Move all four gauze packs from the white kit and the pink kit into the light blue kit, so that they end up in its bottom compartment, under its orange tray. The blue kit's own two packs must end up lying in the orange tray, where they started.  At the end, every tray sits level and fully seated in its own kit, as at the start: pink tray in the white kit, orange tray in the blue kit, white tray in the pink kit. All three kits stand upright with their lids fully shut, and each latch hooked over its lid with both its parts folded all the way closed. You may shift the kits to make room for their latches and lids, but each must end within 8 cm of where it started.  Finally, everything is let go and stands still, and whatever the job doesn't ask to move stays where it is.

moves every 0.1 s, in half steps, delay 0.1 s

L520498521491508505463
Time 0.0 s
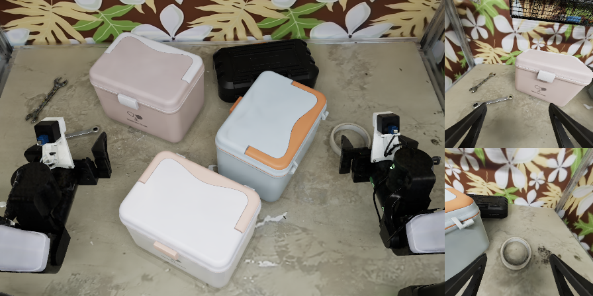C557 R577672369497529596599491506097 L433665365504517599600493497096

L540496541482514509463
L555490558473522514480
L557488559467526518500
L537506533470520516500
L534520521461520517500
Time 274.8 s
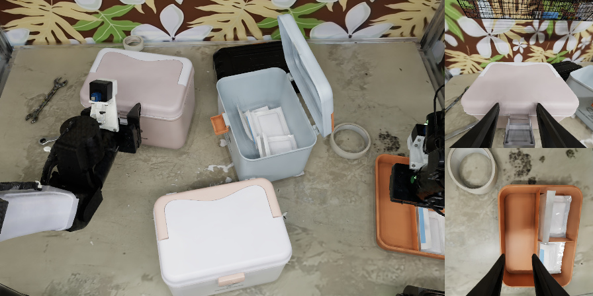C557 R592681340505596528598500481043 L454659379516522596599500484058

L501500486503502498500
L498496473511502498500
L496500463517500497500
L493502458518500496500
L495506470520500495500
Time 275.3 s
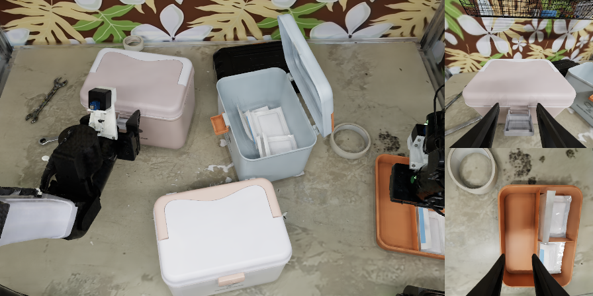C557 R592681340505596528598500481043 L454661375517519597599500483058

L496508486518500496500
L499516494515500498500
L499510494511498498500
L497504492511498498500
L497506492511498498500
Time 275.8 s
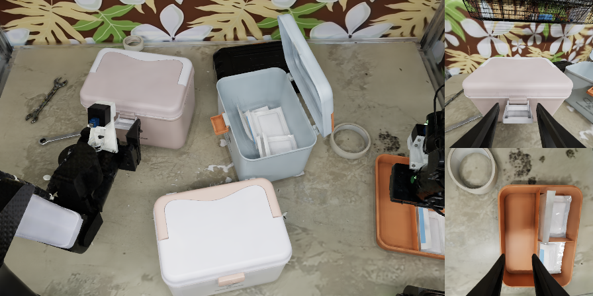C557 R592681340505596528598500481043 L454663374518512598598499482058

L495518491506498499500
L495526491
L495518491504498500500
L495512491
L495510491
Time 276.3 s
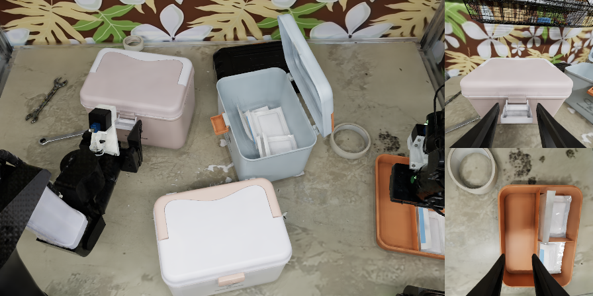C557 R592681340505596528598500481043 L454665374518509598598499482058

L494508490
L495510491
L494514490
L494516490
L495514491
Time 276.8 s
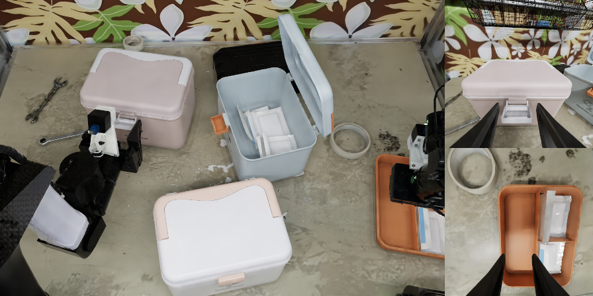C557 R592681340505596528598500481043 L454665373518508598598499482058

L498508497
hold
hold
hold
hold
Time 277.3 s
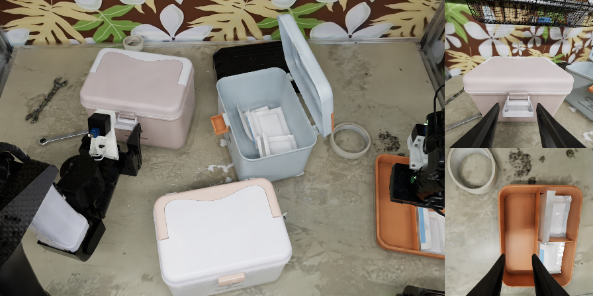C557 R592681340505596528598500481043 L454666373517508598599500483058

L501506502489500502500
L502510503480500503500
L501514506472500503500
L504508510470500505500
L504510510475500501500
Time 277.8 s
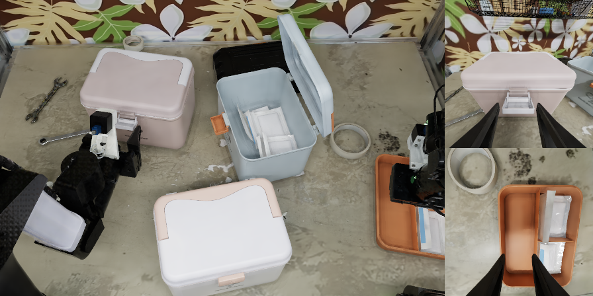C557 R592681340505596528598500481043 L454667373517517597599501483058

L500516504479500501500
L500518500486500499500
L501504502492500498500
L501490506
L501486506
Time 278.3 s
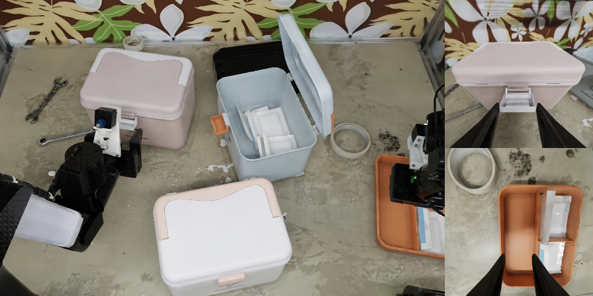C557 R592681340505596528598500481043 L454671372516527595599502483058

L503482508503500493500
L503484505504500495500
L502492503
L501496502
L501496502
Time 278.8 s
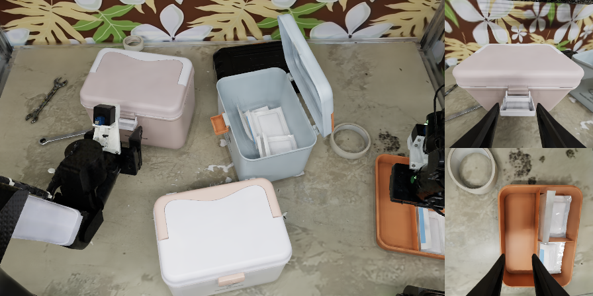C557 R592681340505596528598500481043 L454670373516526595599500483058

L499496503
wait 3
L502498499500502500475
L500498500500502500475
L502498499500502500486
L502498499500502500492
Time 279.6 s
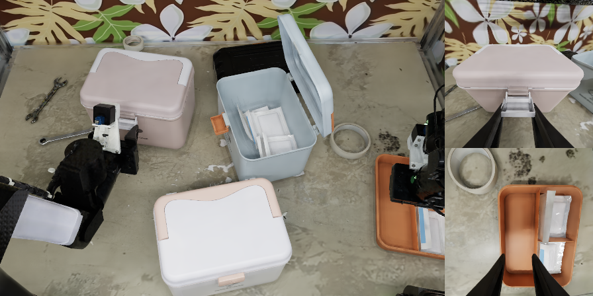C557 R592681340505596528598500481043 L454669373516526595599500483042

L502498499500502500492
L502498499500500500492
hold
hold
L501498502485500502490
L501498502470500505490
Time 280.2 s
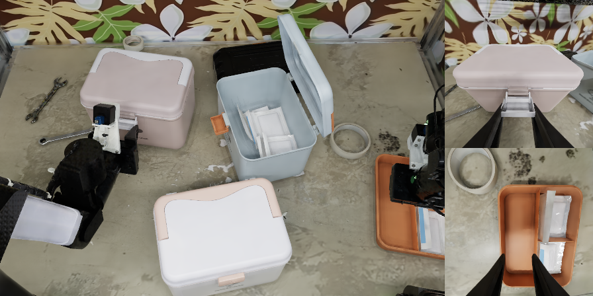C557 R592681340505596528598500481043 L454669373516527595599500483042

L500500500456500508490
L502504499449500508490
L499516494442500510490
L497528488438500510490
L496534482435500509490
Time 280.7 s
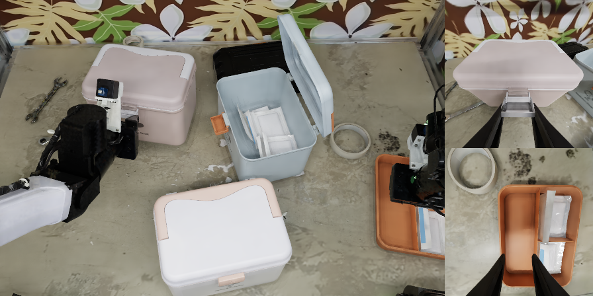C557 R592681340505596528598500481043 L455665376515551585599500483042

L493532481435500509490
L494530483435498509490
L495534484435498509490
L494534483435498509490
L493534481435498509490
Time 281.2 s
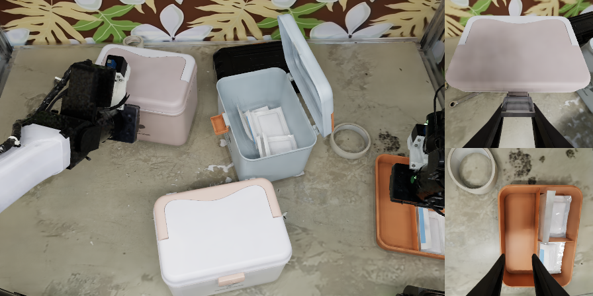C557 R592681340505596528598500481043 L455664376511577563598500482042

L493532481435498509490
L494532478435496509490
L493532474450496507490
L493534469464496506490
L492536468476496503490
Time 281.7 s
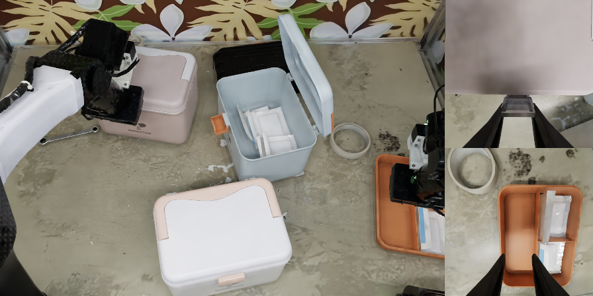C557 R592681340505596528598500481043 L455663377507591541598500482042

L491536470478496502490
L491534475480496503490
L493534474480496503490
L492534476482496502490
L493530481485496502490
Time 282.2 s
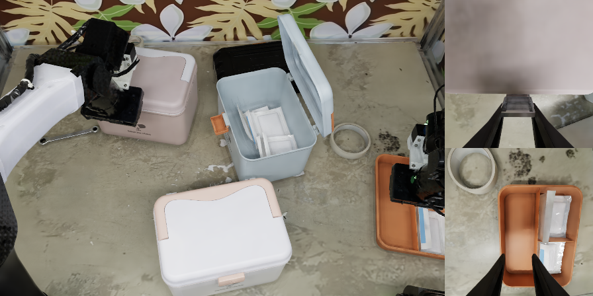C557 R592681340505596528598500481043 L455664376507592538598500482042

L496524486488498500490
L495516489491498501490
L496508490493498500490
L496504490
L497504495
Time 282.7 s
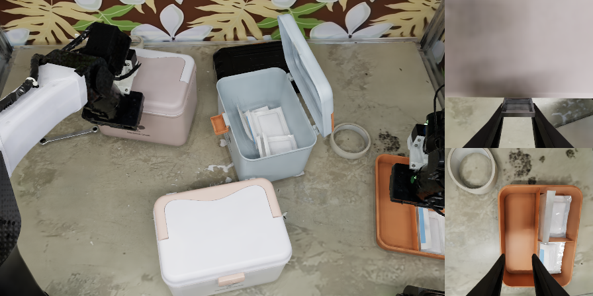C557 R592681340505596528598500481043 L455667374506594534598500483042

L498502497
hold
hold
hold
hold
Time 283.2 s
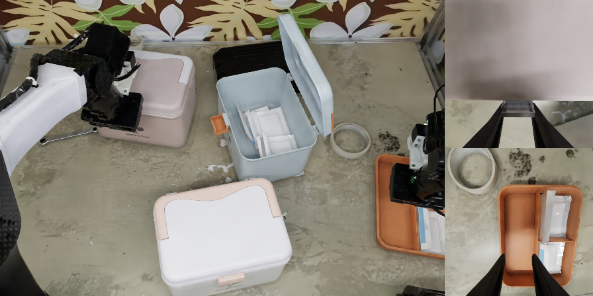C557 R592681340505596528598500481043 L454667374506594533599500483042

L501500502503500501518
L501500502503500501518
L500498504504502502513
L501494513508504502500
L501492516509504504500
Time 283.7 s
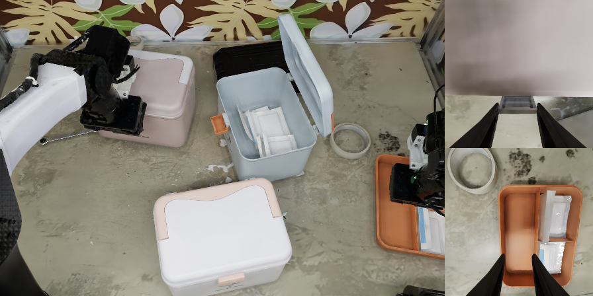C557 R592681340505596528598500481043 L454669371506596529599498485059

L501492516509502504500
L501494513508502502500
L501494509507502503500
L500494504517502501500
L500494500529502498500
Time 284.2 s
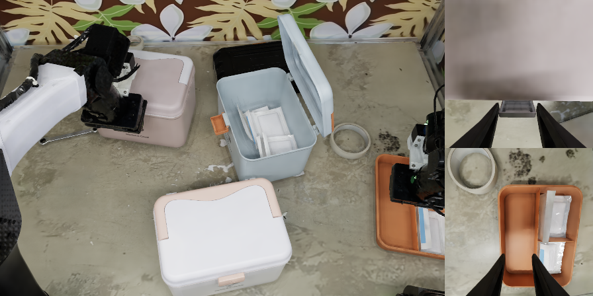C557 R592681340505596528598500481043 L454669373506594532599499485059

L499486498539502495500
L504462510551502492500
L509448525559502489500
L510450527561502488500
L510456527547500492500
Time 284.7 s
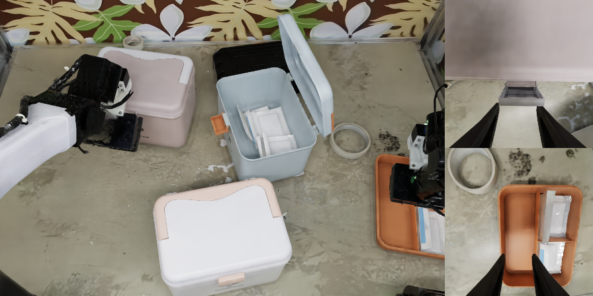C557 R592681340505596528598500481043 L453672369509586550599499484059

L508458528534500493500
L509456530523500495500
L505464520517500497500
L505470511512500497500
L504472510511500498500
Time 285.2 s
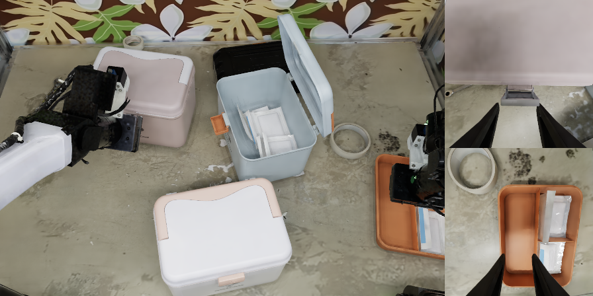C557 R592681340505596528598500481043 L453670372510580559599499484059

L504476507509500499500
L502482503
L503490501
L501496502
hold
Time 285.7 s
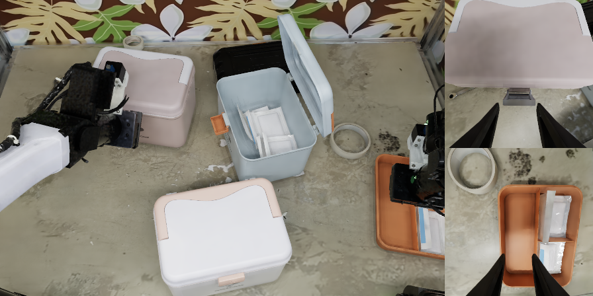C557 R592681340505596528598500481043 L454667373511577562599500484059

hold
L503504505
L504508510499502498500
L504512514
L506512513
L506514510
L505512509
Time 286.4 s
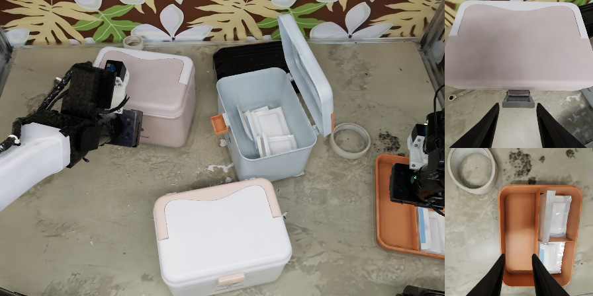C557 R592681340505596528598500481043 L454667373511577563599500484059

L504510507
L504510507
L504512507
L503510505
L503504505
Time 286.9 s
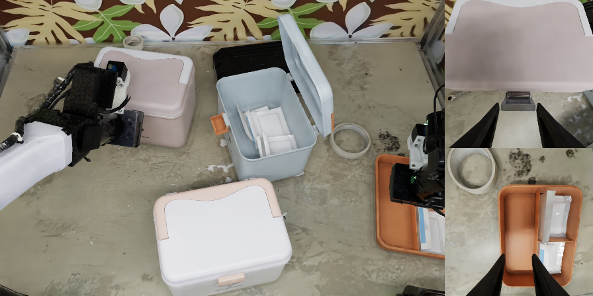C557 R592681340505596528598500481043 L454668374511578562599500483059

L502498503
L501498502
hold
hold
hold
L499502498500500500475
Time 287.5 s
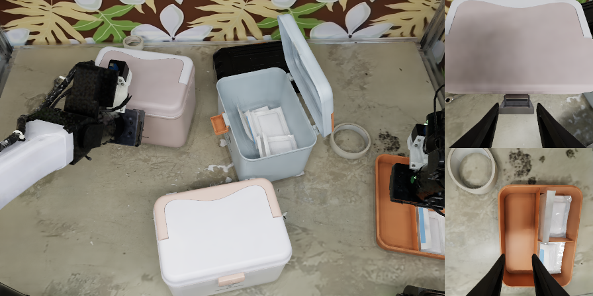C557 R592681340505596528598500481043 L455668374512577562598499483059

L499502498500500500475
L499502498498500501486
L499502498498502501492
L499502498500500500492
L499502498500500500492
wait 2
L499500491486500504490
L498500485473498505490
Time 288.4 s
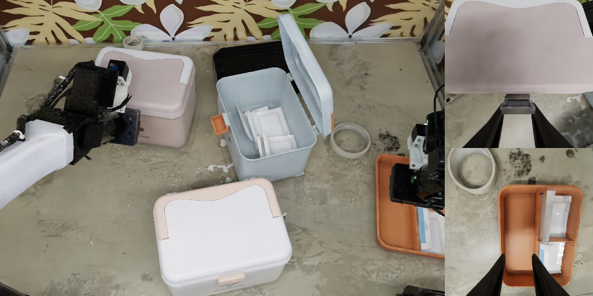C557 R592681340505596528598500481043 L455668374511578562599499483042

L510496496477494505490
L523492507488492503490
L533494512497492499490
L541492517500492500490
L527492516502496499490
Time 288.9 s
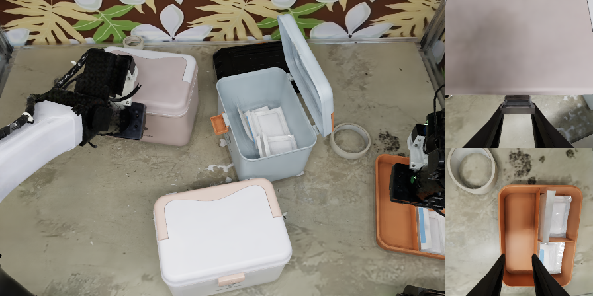C557 R592681340505596528598500481043 L458668376509583555599499485042

L511492514503500501490
L488492507503502501490
L476492503503504501490
L464496492497506502490
L455502481489504502490
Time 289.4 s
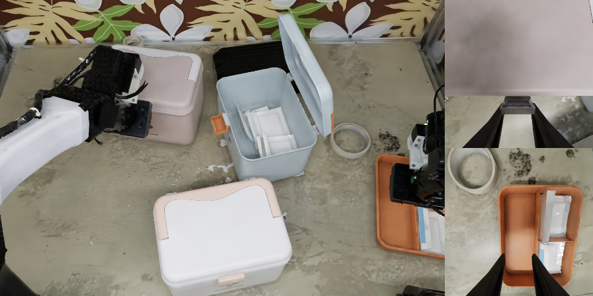C557 R592681340505596528598500481043 L458668377511584554598499482042

L463502474482500504490
L471502468473496505490
L479502466465494508490
L482504471462494507490
L484504474456494508490
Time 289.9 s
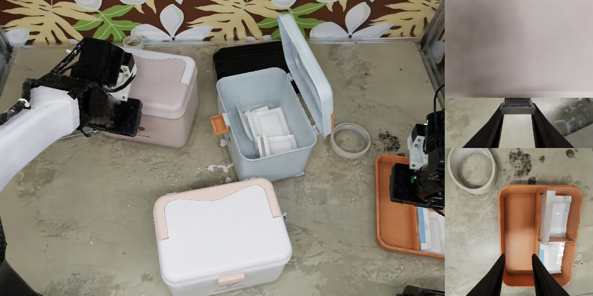C557 R592681340505596528598500481043 L455667375510590543598499480042

L484500474448494511490
L485500472444494511490
L485498472441494511490
L485496472441494511490
L486494473442494512490
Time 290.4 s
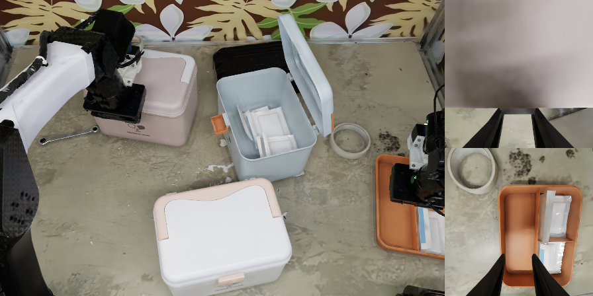C557 R592681340505596528598500481043 L455667376504599516598499481042

L486496478452494511490
L488498477463496509490
L488498477471496506490
L488500477480496505490
L489502486488496503490
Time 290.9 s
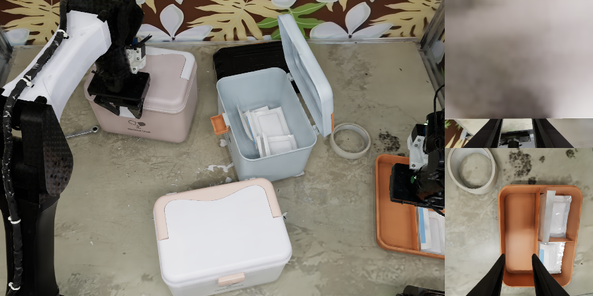C557 R592681340505596528598500481043 L455667378501600499598499482042

L490504492495496503490
L492506495495496503490
L492510495495496503490
L492514495495496503490
L491514494495496503490
L490514492492496503490
L490514492492496503490
L490514492492496503490
L490514492492496503490
L490514492492496503490
L492514491492496503490
L493510493495496503490
L491510494495496503490
